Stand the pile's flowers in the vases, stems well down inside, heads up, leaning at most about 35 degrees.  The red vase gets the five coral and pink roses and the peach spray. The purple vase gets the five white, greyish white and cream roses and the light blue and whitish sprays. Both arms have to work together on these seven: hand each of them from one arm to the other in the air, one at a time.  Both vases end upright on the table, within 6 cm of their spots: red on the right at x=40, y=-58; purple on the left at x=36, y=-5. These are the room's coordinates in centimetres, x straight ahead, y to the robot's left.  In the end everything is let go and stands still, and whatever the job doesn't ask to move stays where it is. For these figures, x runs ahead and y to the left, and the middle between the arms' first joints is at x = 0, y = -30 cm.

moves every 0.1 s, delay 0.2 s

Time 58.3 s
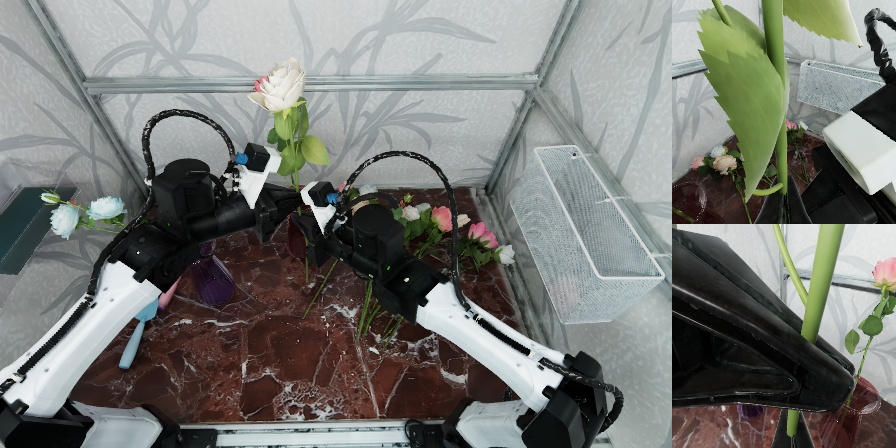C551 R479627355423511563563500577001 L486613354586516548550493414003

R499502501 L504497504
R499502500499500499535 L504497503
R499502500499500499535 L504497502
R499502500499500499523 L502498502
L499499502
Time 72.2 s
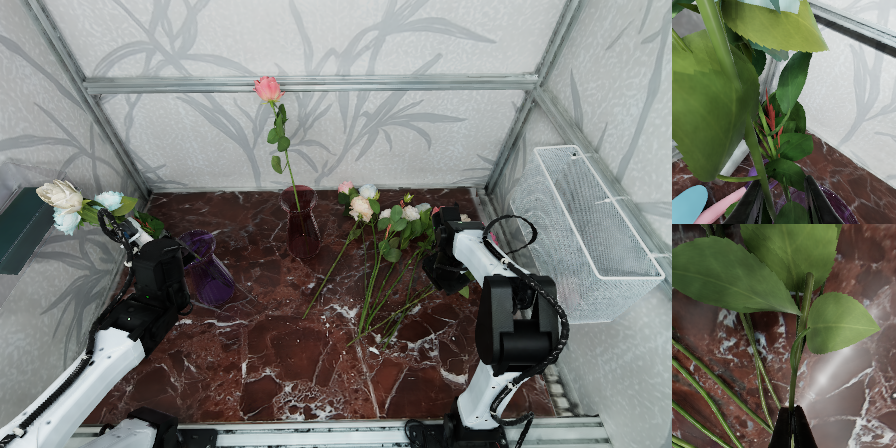C551 R562704361507599511549506413004 L404652362453521585579468552030

R475454513513491494497 L501496500
R479454514513492495497
R480450515515492495497 L503499495
R480448515515491495497 L506499489
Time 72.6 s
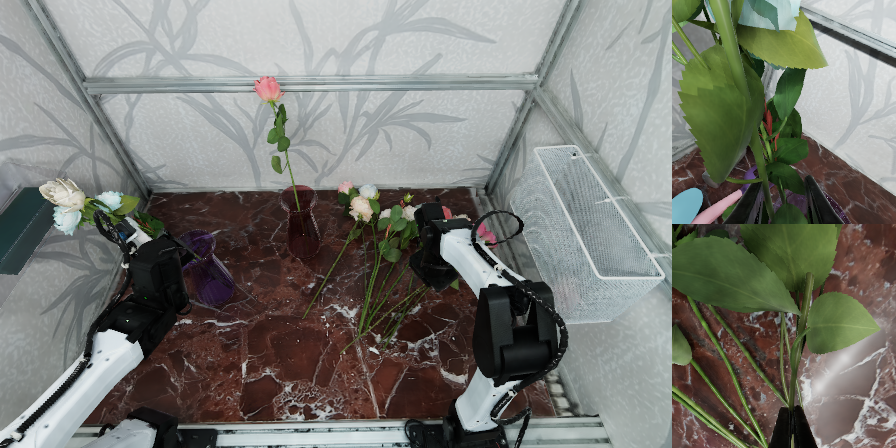C551 R556700361509598516557508418004 L404651362453520586579466551030

R474445516515489495497 L508499484
R479450513514490496497 L506502486
R480449513514490495497 L507505481497498501500
R480449511514490495497 L510507475496498502500
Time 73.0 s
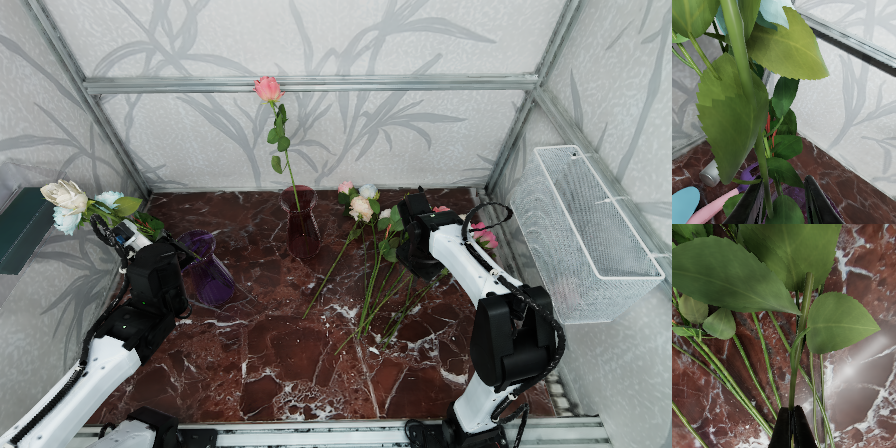C551 R548691365510596525565512425004 L406649360455517588580463548030

R473443514515488494497 L514507468496498502500
R479451512514490496497 L507507473496497502500
R480452511513490495497 L505508472496496503511
R480455510512489495497 L507509470495497505511
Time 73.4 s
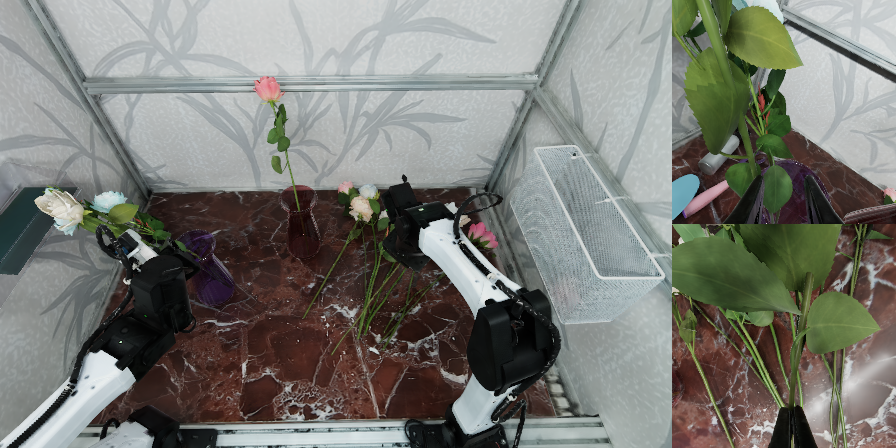C551 R538680369509593536575517436004 L412647352458517589580461545030

R474448513514487495497 L513508465495499505506
R479457511513490496497 L506507473496497505500
R480459509513490495497 L502504481497500506500
R479458508513489495497 L503499488499505507500
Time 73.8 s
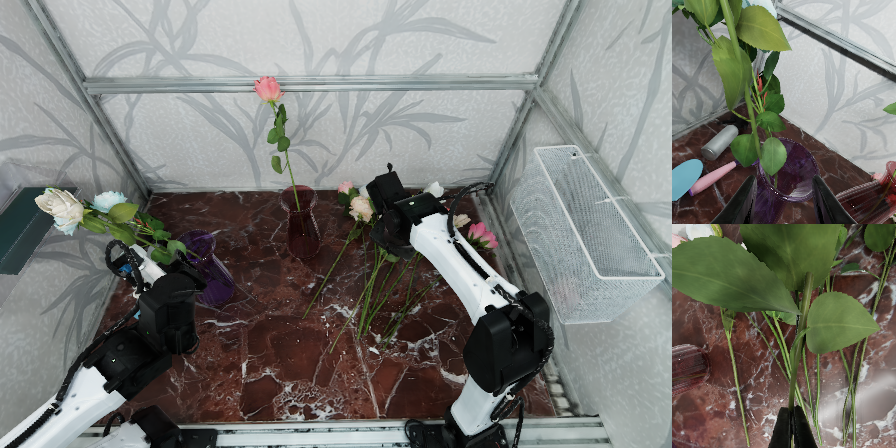C551 R532672372507590543582520446004 L418648345461517590582462543041

R473451511515487496497 L508496490500510508500
R470446510517486497497 L514495493500515509500
R471446508518485496497 L519495498500518510500
R476451507517487497497 L520497501500518510500
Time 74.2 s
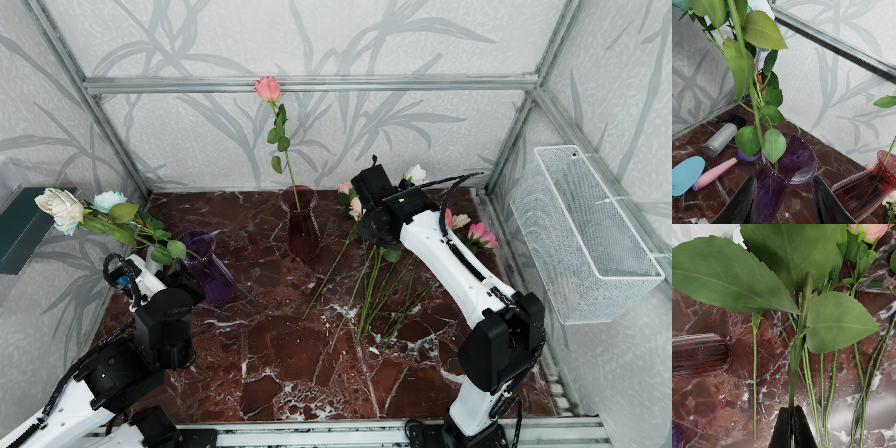C551 R524665374504586551589521458004 L419647340465515593584462538041

R474449506519486498497 L523497502500520511500
R472446507521485499497 L525495502501523511500
R476448506520487501497 L522495501501520509500
R475441503523485503497 L523494501502521509500
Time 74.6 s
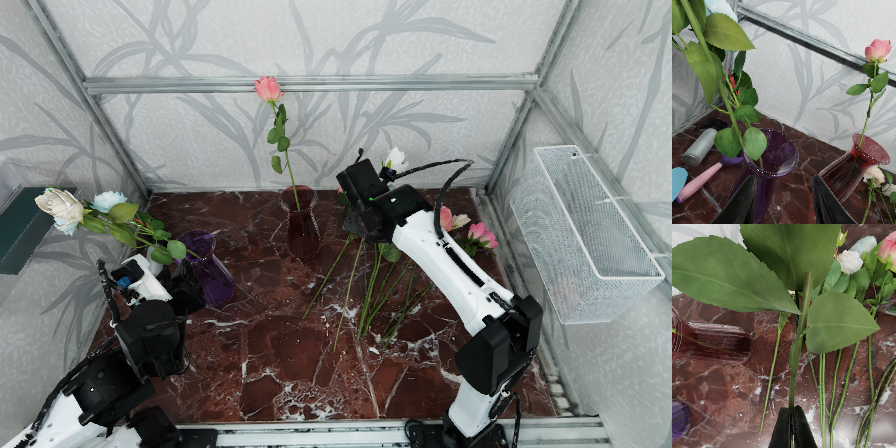C551 R514657374498580560595519477004 L424644340484511598592466519041

R475435501526484505497 L527494501502524510500
R473429495529482507497 L530493500502527510500
R472428489531480508497 L532492499503530510500
R474432486531480509497 L535492498503532510500
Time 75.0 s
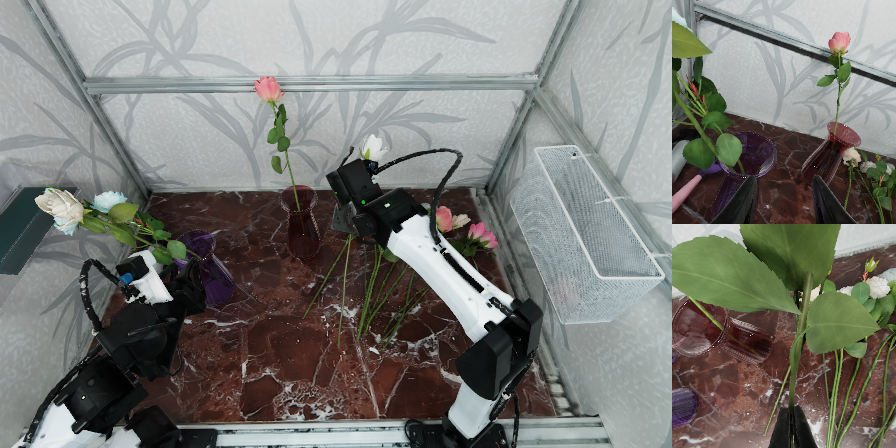C551 R507650375488572569598520496004 L429642340502507600596471500041

R474434485530479511497 L536490497504533510500
R474434483530479512497 L538488495505534510500
R474432482531479513497 L539484494506534509500
R474431479531479514497 L539481493507535508500
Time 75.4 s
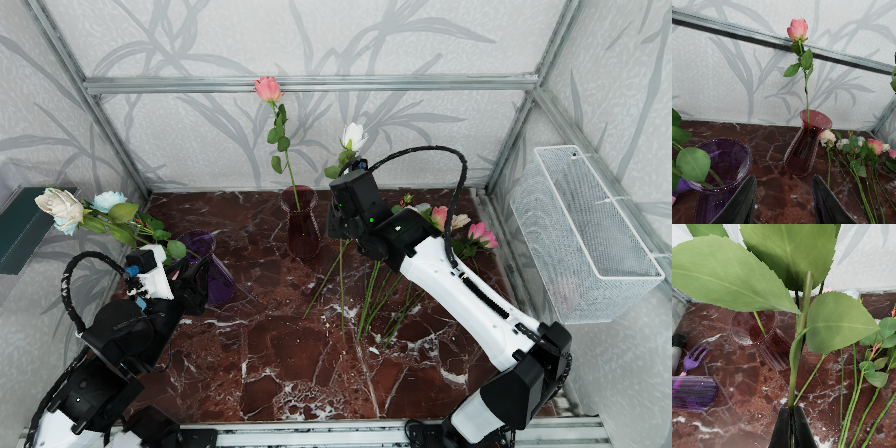C551 R501643371474559576596522516004 L434641341523507597595478479041

R475429478531478514497 L539478492508535508500
R475428476531478515497 L538477491508535507500
R476427475532478515497 L538477489509535507500
R477429473530478514497 L534477489509533506500
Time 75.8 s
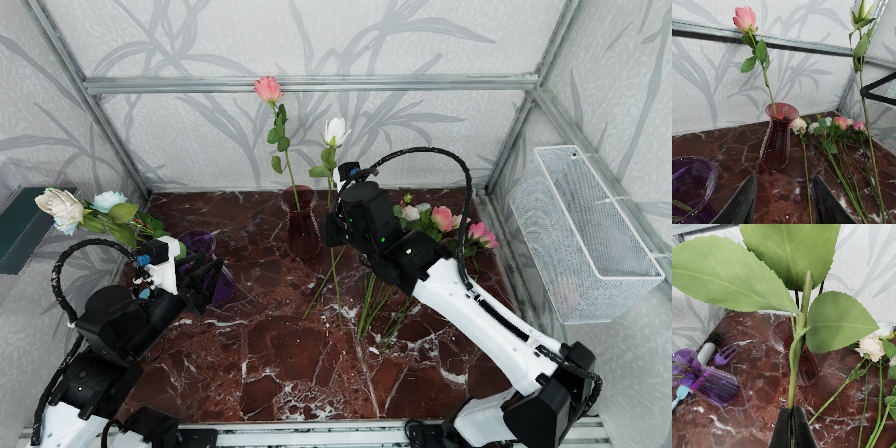C551 R494635365453540579588522542004 L444640341552508585585485449041

R480431474528480514497 L530479489509529506500
R484434475526483513497 L525479489509525505500
R490442479521488512497 L518482490508518503500
R493446480519489511497 L514484491507515503500
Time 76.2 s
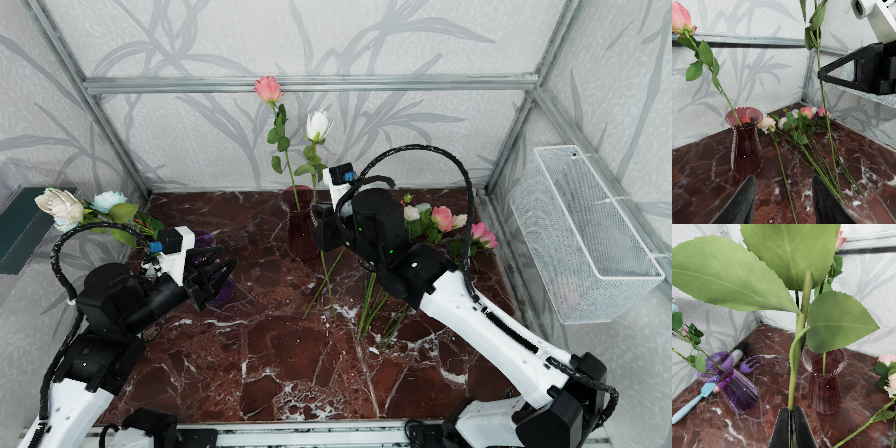C551 R488628362438525575579519559004 L451637340571509570571490430041

R495448480517490511497 L512486493506513503500
R497450480516491510497 L511485495506511503500
R498451480516492510497 L509487496505510502500
R500452481515493510497 L508490496504509502500
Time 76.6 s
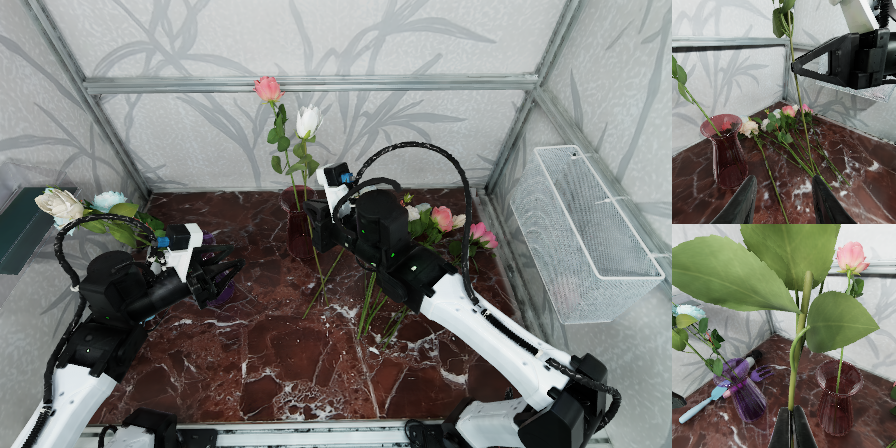C551 R484624360430516570572515568004 L455635339581509559559494420041

R500453480515493510497 L507491497504508502500
R500454480515493510497 L507489497505508502500
R501455481514493510497 L506489498504508502500
R502456482513495510497 L505490498504506502500
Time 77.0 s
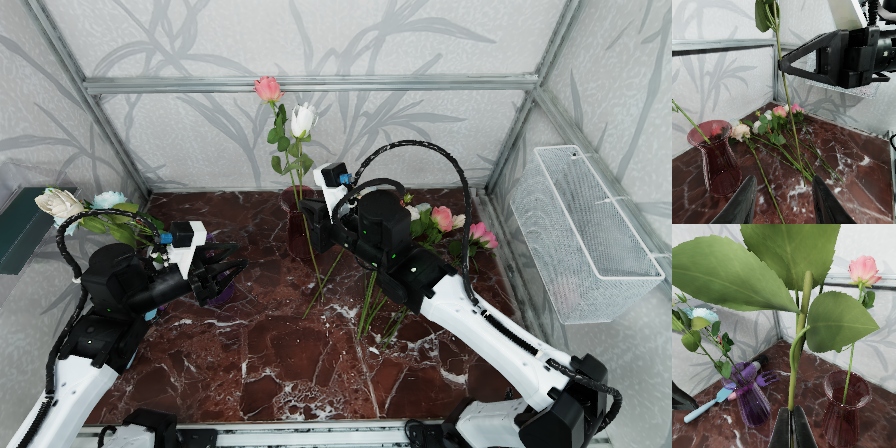C551 R483622358427511567568513572004 L457635339584509553554495416041

R504458483511496509497 L503492498503504502500
R505459485510497509497 L502494498503502501500
R506461485510498508497 L502494498
R506461485510498508497 L502494499
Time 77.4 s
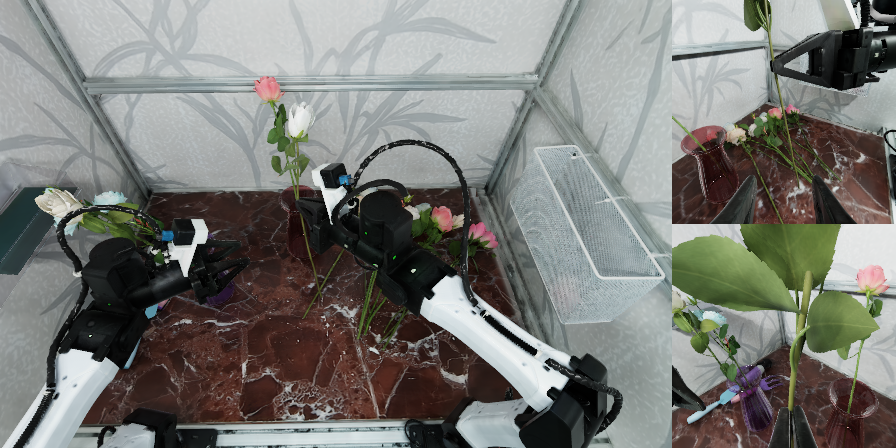C551 R482620357425508565566512574004 L458633339586509550550497414041

R506461486509498508497 L502494499
R505465487508498508497 L501496499
R503475491506499506497
R500486496503499503497 L500503500
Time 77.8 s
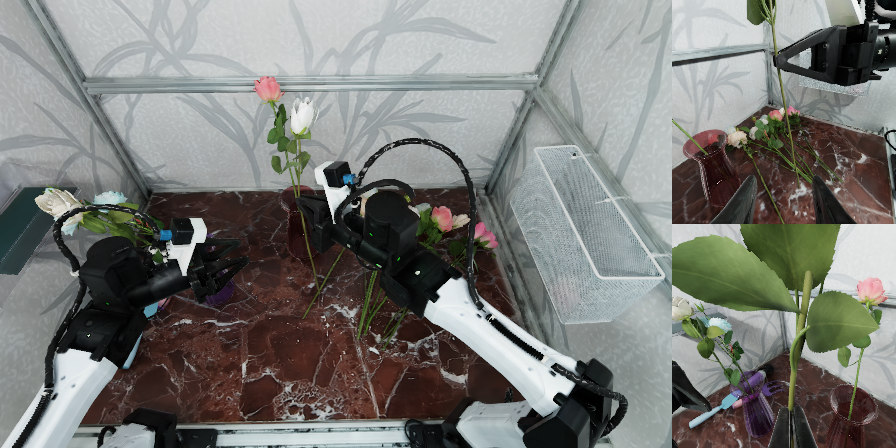C551 R483614355424501565564510576004 L458631338586508550550500413041

R499495500 L500503500
L500502500
hold
R500501502
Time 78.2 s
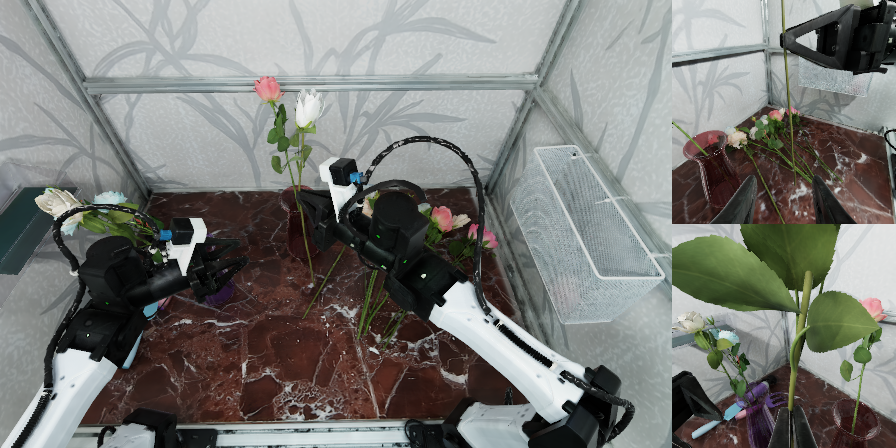C551 R483610354423497564563510577004 L458632338586508550550499413041

R500503502
R499504502
R500504502
R500505502
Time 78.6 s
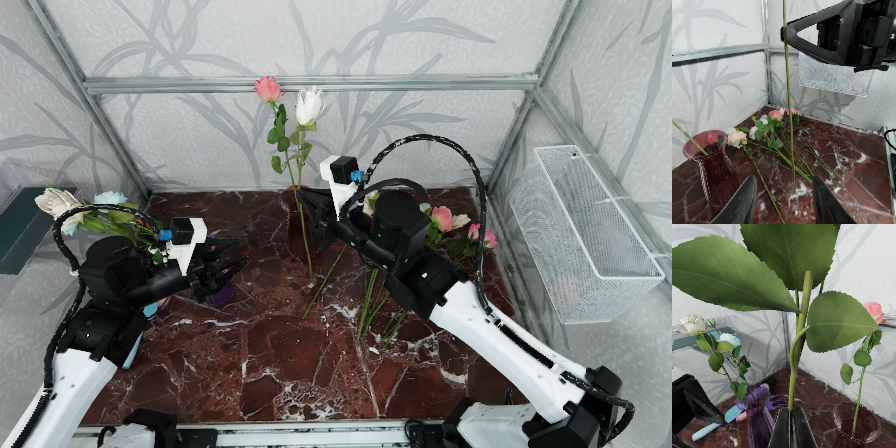C551 R483609353423495564563510577004 L458632338586508550550499413041

R500505502
R499504501
R499503501
hold
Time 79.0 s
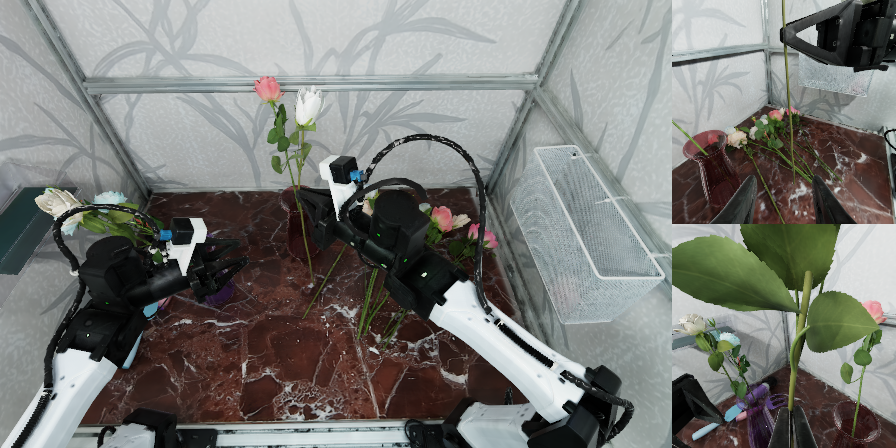C551 R483610354423496564563510577004 L458632338586508550550499413041

hold
hold
hold
L506498503499500500489
L512495506498500500489
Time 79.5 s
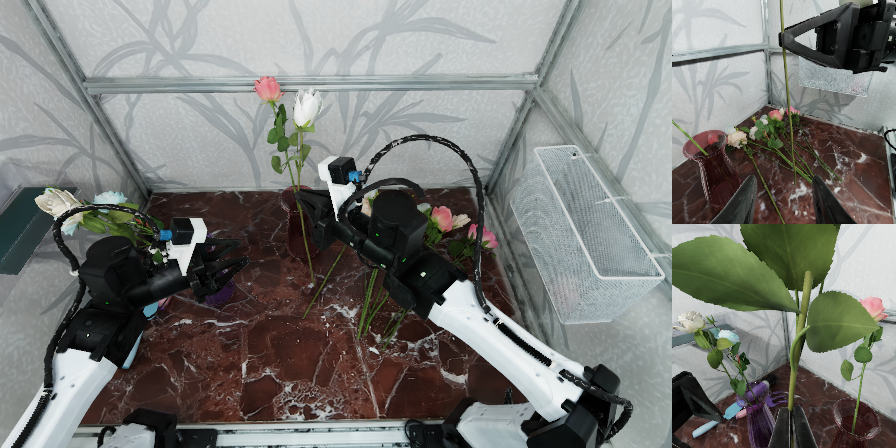C551 R483611354423498564563510577004 L458632338586508550550499413041

L523489512498500499493
L530480516499499498500
L533475520499497497500
L534472523500496496500
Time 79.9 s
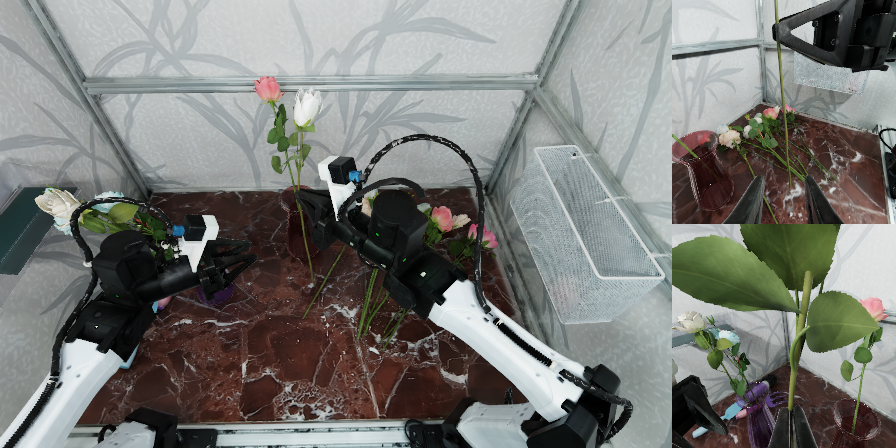C551 R483610354423497564563510577004 L464632340588511546546496412030

L528474522501495496500
L529477523502494496500
L531479523502495496500
L522481518502495496500
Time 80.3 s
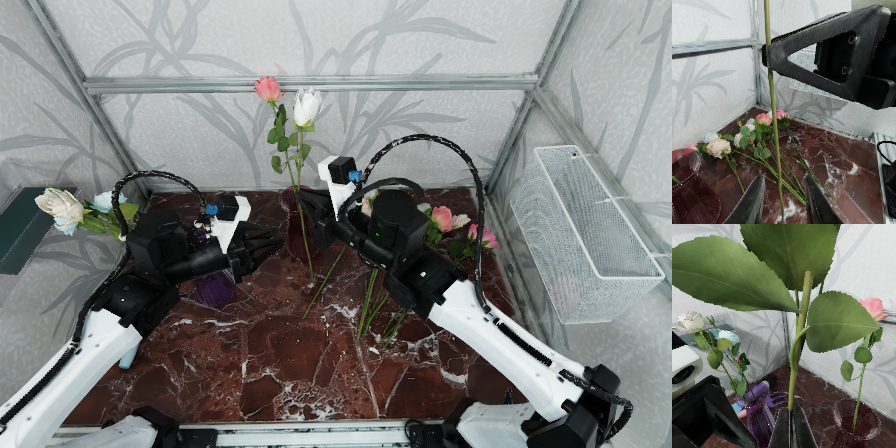C551 R483610354423497564563510577004 L475629345589512544545493411030

L518484518503495496500
L517485516503495497500
L518484514504497497500
L516485513504497497500
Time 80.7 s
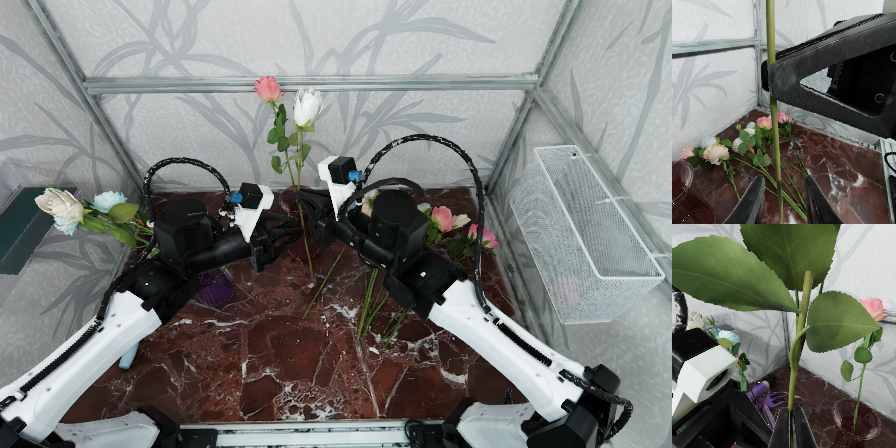C551 R483610354423497564563510577004 L483628350588512546547492412030

L507486509504497496470
L503485506504497496470
L501484504504498496489
L502484502504499496500
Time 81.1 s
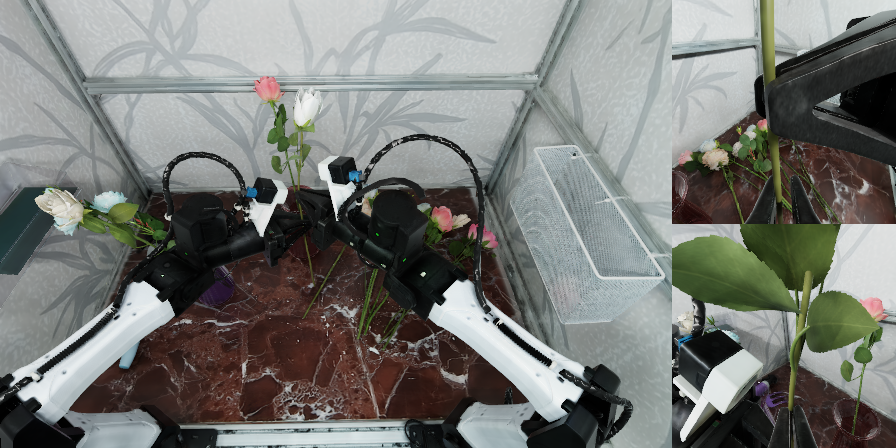C551 R483610354423497564563510577004 L488629353587513548549492413003

L502484502504499496500
L502484502504499496500
R500501500500500500533 L502484501504499497499
R500501500500500500533 L502485501503499497499
R500502500499500500523 L501488501503500497499
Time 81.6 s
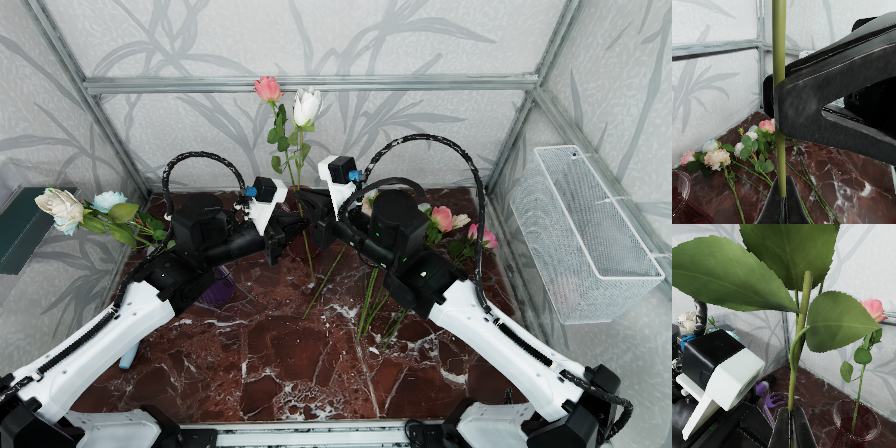C551 R483610354423497564563509577013 L488628353587512548549492413002

R500503500 L499498501
R500503500 L499507501
R500503500 L499509501497500502499
R508501494 L499510500497500502499
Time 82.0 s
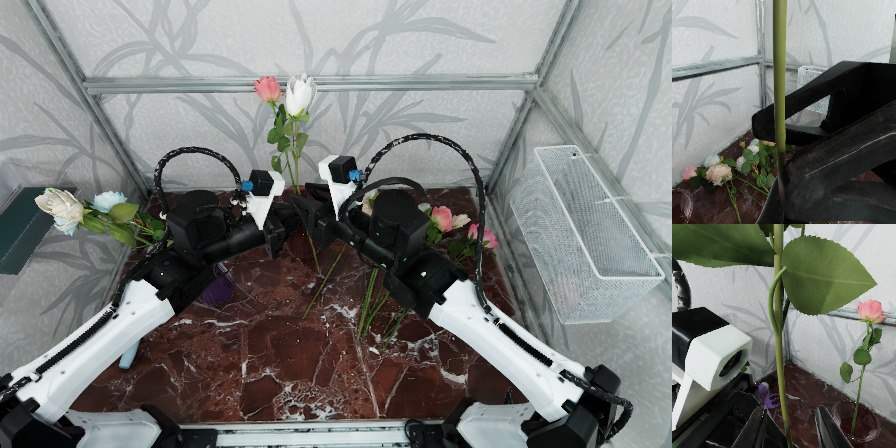C551 R483610354423497564563510577035 L489622354587505549549495413002

R516500488 L499509500497500502499
R528503480498501499500 L497508501497499502499
R537506476496503498500 L494506501498498502499
R539509478494503498500 L493503501498497502499
R534524491488506495500 L485496503499493502499
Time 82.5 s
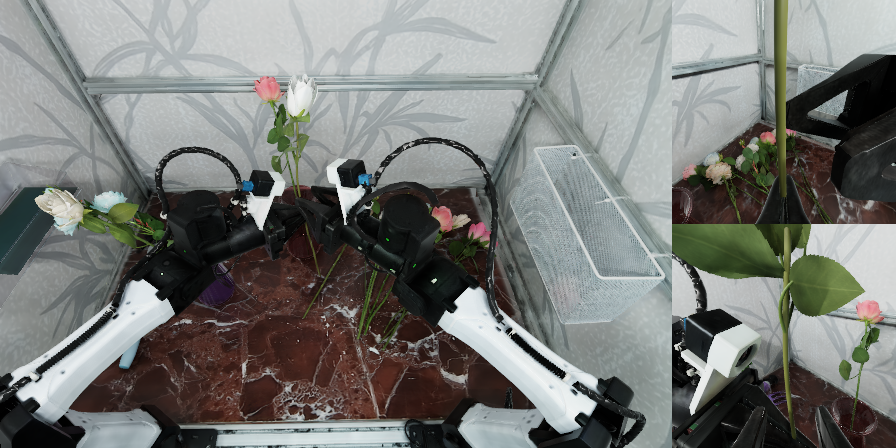C551 R489608349423496564563510577035 L488623353587507548549494413002

R530540503482509493500 L477490505500490502499
R520545509481508492500 L477486504501490501499
R520552513479509491500 L470476504503487500499
R523550514479511491500 L464469505503484500499
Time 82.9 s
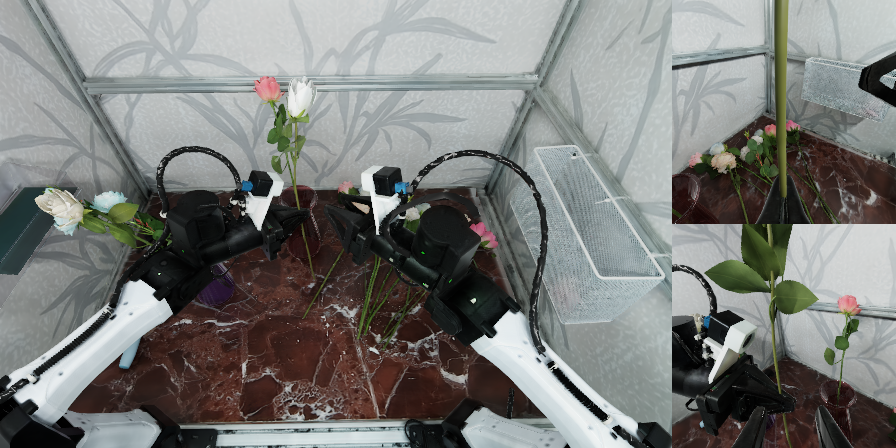C551 R499611346427503569568515572035 L485625355584511554555492417002

R521543513482511493500 L466471504503485500499
R521542512482511493500 L462469505503484501499
R521541512482511493500 L461472505503483502499
R523542513482511493500 L458474507502481502499
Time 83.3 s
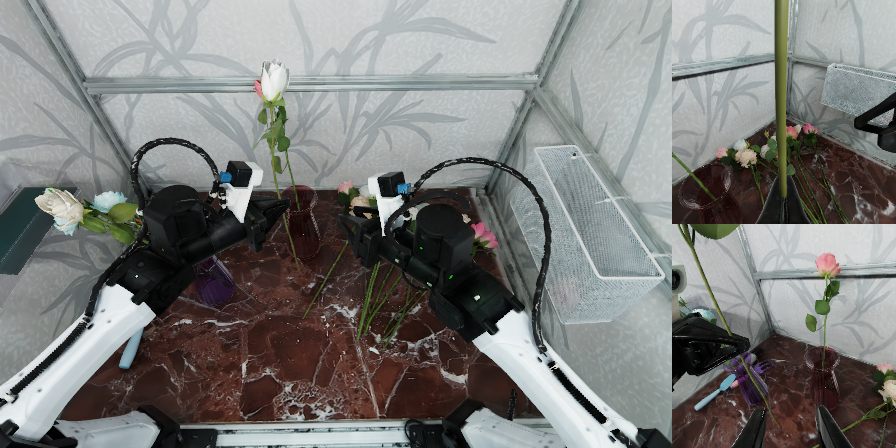C551 R504620349433517572574522563035 L477619357577510563564494423002

R523541513481511493500 L456473507502480502499
R524539512482511493500 L455472506502480503499
R523536511483511493500 L455473506502480503499
R524533511483512493500 L454474506502480503499
